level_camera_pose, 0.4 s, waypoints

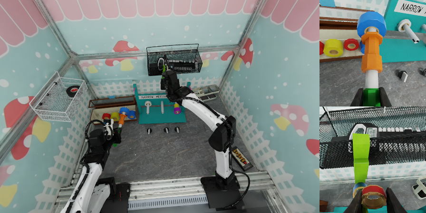R 47 497 632, -4 31 95, 100 6 2, 32. L -262 680 381, 20 44 88, 97 -20 -12, 21. Camera 852, -1 77 64, 100 1 0
R512624408496531595600506502032 L434670345520544588597480488021

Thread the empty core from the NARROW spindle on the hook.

R512617409496523597599511501022 L434670345520544588597480488000
